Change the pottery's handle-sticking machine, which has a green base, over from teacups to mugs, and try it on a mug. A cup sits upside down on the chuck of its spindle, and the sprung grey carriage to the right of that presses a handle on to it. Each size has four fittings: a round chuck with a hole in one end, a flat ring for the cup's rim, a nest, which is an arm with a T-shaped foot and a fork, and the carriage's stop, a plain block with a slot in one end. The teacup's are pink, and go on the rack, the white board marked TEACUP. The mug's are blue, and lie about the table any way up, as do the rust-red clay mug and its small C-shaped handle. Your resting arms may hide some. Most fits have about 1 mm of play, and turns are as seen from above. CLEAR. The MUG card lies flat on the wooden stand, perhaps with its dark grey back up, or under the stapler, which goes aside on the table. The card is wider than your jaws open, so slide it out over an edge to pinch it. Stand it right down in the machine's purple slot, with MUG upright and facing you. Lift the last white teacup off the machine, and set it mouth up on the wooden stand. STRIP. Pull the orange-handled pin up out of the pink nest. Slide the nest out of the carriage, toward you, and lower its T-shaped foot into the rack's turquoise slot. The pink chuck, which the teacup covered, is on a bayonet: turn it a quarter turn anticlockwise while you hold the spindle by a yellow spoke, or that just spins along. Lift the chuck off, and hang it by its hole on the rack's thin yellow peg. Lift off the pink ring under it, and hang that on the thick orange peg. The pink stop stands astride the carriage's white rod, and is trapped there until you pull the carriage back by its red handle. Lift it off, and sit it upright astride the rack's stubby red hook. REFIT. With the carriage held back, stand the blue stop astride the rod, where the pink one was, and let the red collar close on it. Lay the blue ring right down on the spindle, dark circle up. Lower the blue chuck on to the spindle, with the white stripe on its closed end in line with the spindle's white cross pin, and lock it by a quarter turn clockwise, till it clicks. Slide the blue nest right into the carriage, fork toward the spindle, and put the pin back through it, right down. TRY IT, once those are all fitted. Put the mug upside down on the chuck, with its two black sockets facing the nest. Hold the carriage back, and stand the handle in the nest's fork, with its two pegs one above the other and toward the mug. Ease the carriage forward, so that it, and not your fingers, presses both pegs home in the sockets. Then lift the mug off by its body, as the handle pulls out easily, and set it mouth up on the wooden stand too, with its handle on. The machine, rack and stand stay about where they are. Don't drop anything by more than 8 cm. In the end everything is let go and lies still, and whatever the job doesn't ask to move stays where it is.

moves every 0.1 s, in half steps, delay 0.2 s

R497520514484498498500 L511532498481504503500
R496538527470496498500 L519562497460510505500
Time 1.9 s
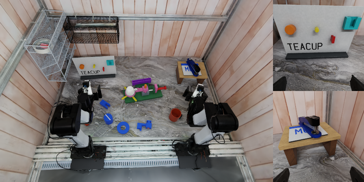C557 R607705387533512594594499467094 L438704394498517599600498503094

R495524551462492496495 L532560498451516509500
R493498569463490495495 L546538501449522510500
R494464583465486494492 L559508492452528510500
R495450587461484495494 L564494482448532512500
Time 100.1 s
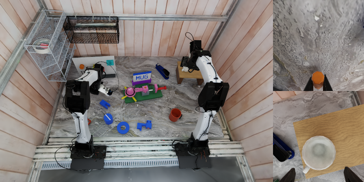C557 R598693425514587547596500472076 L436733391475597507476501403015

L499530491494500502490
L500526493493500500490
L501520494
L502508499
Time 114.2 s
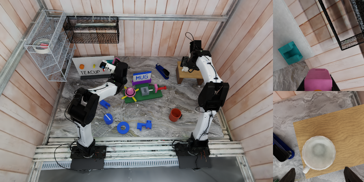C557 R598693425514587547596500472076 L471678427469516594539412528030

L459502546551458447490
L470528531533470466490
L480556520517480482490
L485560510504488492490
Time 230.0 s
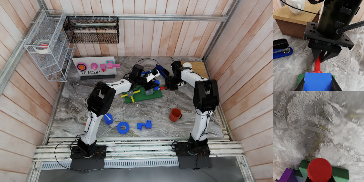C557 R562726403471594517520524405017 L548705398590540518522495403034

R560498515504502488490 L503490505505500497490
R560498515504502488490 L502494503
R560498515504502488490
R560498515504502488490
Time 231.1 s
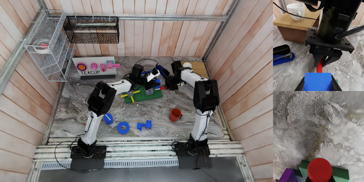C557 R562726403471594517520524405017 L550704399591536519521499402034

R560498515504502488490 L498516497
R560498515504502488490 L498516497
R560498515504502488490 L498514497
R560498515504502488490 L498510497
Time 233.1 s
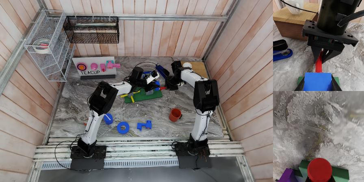C557 R562726403471594517520524405017 L549710398592535519521498402034

R560498515504502488490 L498516501
R560498515504502488490 L498514501
R560498515504502488490 L501514502
R560498515504502488490 L501516502
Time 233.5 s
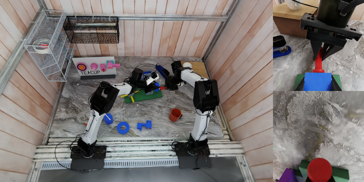C557 R562726403471594517520524405017 L549713398592536519521498402034

R560498515504502488490 L499518503
R560498515504502488490 L499518503
R560498515504502488490 L499514503
R560498515504502488490 L499506503
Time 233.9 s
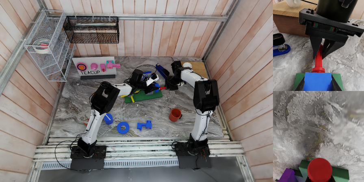C557 R562726403471594517520524405017 L549715398592535518520498402034

R560498515504502488490 L498506501
R560498515504502488490 L498506501
R560498515504502488490 L498506501
R560498515504502488490 L498506501
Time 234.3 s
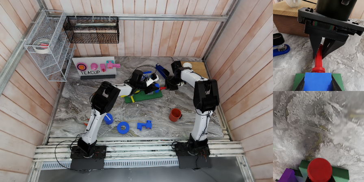C557 R562726403471594517520524405017 L550716398592535518520499402034

R560498515504502488490 L498506501
R560498515504502488490 L498506501
R560498515504502488490 L498506501
R560498515504502488490 L498506501
R560498515504502488490 L498506501
R560498515504502488490 L498506501
R560498515504502488490 L498506501
R560498515504502488490 L498506501
R560498515504502488490 L498506501
R560498515504502488490 L498506501
R560498515504502488490 L498506501
R560498515504502488490 L498506501
R560498515504502488490 L498506501
R560498515504502488490 L498506501
R560498515504502488490 L500504500
R560498515504502488490 L500504500
R560498515504502488490 L498504501
R560498515504502488490 L498504501
R560498515504502488490 L500504500
R560498515504502488490 L500504500498498501516
R560498515504502488490 L498504501498498501516
R560498515504502488490 L498504501498498501514
R560498515504502488490 L501492497
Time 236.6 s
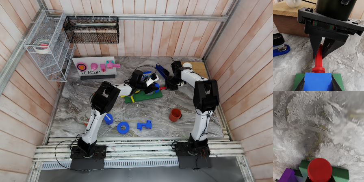C557 R562726403470594517520524405017 L549717399591536520521499402048

R560498515504502488490 L501490497
R560498515504502488490 L501490497
R555498514504504488490 L482482490501504497500
R548498514504504488490 L463476484
R541498511504504488490 L446470483
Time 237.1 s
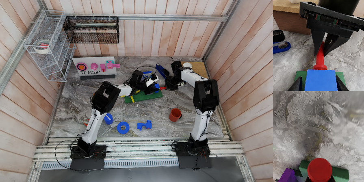C557 R562726403470594517520524405017 L549718399591536520522498402048

R537498512504504488490 L439460487502502499500
R537498512504504488490 L457458490
R533498510504504488490 L477458494505504497500
R527498508504504488490 L492458496506504494500
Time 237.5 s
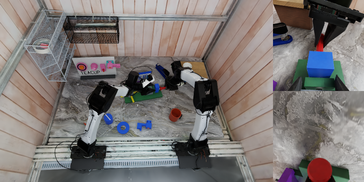C557 R562726403470594517520523405017 L542718397591537520523496403049

R522498507504504488490 L501456494507506493500
R516498506504504488490 L503456493508506495500
R514498503504504488490 L504456495508506495500
R512500504504504488490 L504456495508506495500
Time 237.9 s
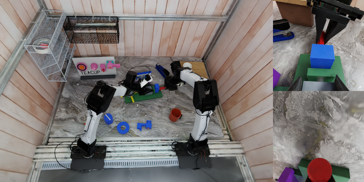C557 R561726403470594517520523405017 L539718397590538520524495403049

R514500503504504488490 L505458497510506493500
R515498505504504488490 L504464499508504495500
R518500505504504488490 L504476499507502496500
R517500503504504488490 L503490501
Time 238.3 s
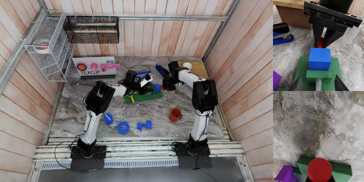C557 R558726402470594516520523405017 L539715396591537519522497403049

R512498504504504488490
R509500503504502488490
R514500503504504488490
R515498505504504488490
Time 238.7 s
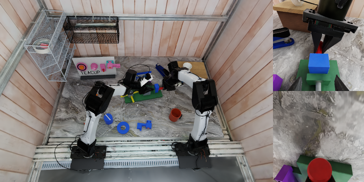C557 R557726402470594516520523405017 L540713396592535519521498402049

R515498505504504488490
R515500505504504488490
R515500505504504488490
R515498505504504488490
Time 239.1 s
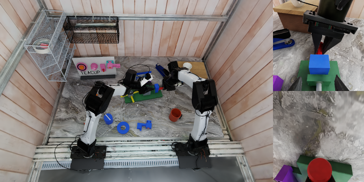C557 R557726402470594517520523405017 L540713396592535520521499402049

R515500505504504488490
R515500505502504489490
R514500503503502491490
R514500503503502493490
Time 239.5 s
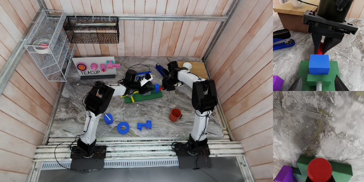C557 R557726402473595517520523405017 L540713396592535520521499402049

R514500503
R508500502
R508500502
R508500502
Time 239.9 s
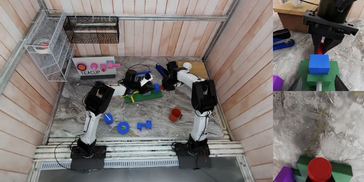C557 R557726402475595518520523405017 L540713396592535520521499402049

R507500500
R507500500
R506500501502500499516
R506500501502500499516
R506500501500500500513
R486502497497496509500
R471508493494494513500
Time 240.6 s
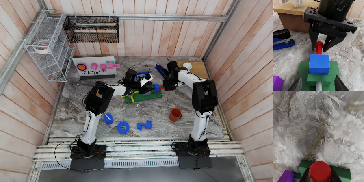C557 R561726403481596521520524405031 L540713396592535520521499402049

R468508492494494513500
R476488482490494514500 L490514488473490513506
R487472470488494510500 L481526474445478526506
R495452477494496509500 L472512447424466538514
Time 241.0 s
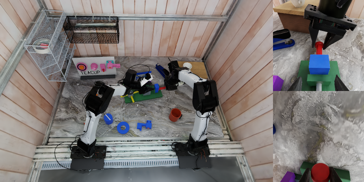C557 R562725403481596521519524405031 L540713396591535520522498402050

R497432488501498509500 L469484424418458542511
R495440489501498509500 L460464392418452549517
R496456493500498507500 L449464371418446557512
R493476500500498507500 L423478357424444562516
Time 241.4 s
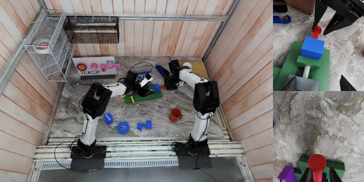C557 R561721401479596518521523405031 L537714390581556518538474411067

R493486500499498506500 L405490352429442566510
R491488501500500507500 L384508356437442568514
R491488504502500506500 L371520358445442570509
R492488505502500506500 L362534363455446570506
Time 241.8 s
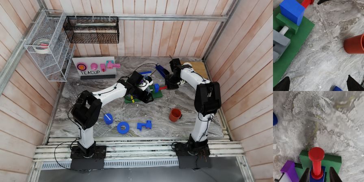C557 R562718400478596518521522405031 L529707368557581512567461437089

R494490506 L358538371462448570500
R498492504 L363544387472454564500
L368548398480458561500
L380558412486466552500
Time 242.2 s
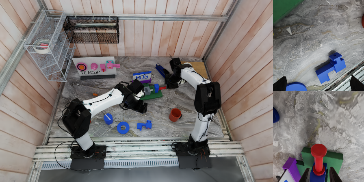C557 R561717400476595518521524405031 L512712349529595505588475460093

L392564423490474547500
L408558441492480539500
L424550454494486530500
L452526474497490521500
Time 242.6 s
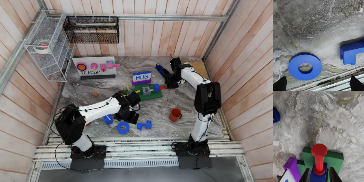C557 R561717400476595518521523405031 L498721337509600501595491471093

L470508486499494513500
L485496495501496509500
L485496495500498507500
L485496495500498507500
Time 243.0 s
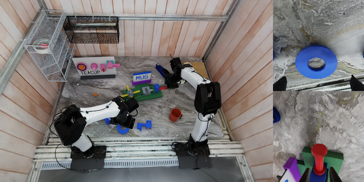C557 R561717400476595518521523405031 L492726333502600499597498474093

L485496495500498507500
L486498493500498507500
L488498493499498506500
L491500494
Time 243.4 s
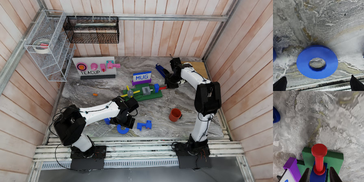C557 R561717400476595518521523405031 L491726333501600500597499475093

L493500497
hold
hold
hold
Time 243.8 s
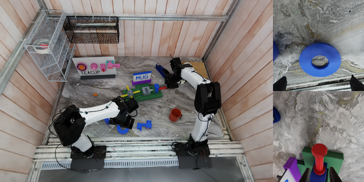C557 R561717400476595518521524405031 L490726332499600500597501475094

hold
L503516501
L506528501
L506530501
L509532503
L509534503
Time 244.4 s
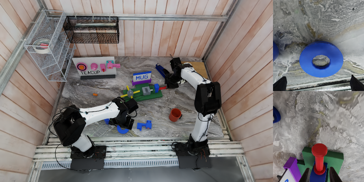C557 R561716400476595519521524405031 L489727332498600499597501476094

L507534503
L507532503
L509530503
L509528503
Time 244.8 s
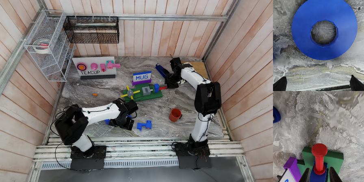C557 R561716400476595519521524405031 L489731332499600500597501476094

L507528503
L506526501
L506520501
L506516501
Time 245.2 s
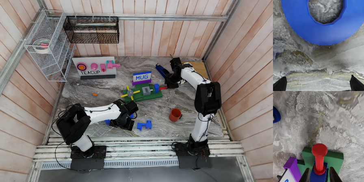C557 R561716400476595519521524405031 L490733332499600500597501476094

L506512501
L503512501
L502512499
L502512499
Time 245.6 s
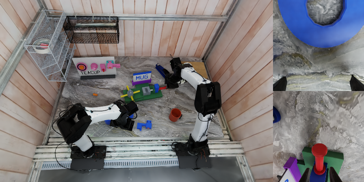C557 R561716400476595519521524405031 L490734332499600500597501476094

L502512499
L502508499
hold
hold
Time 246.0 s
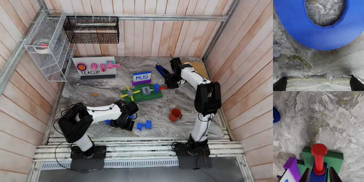C557 R561717400476595518521524405031 L490735332499600500597501476094

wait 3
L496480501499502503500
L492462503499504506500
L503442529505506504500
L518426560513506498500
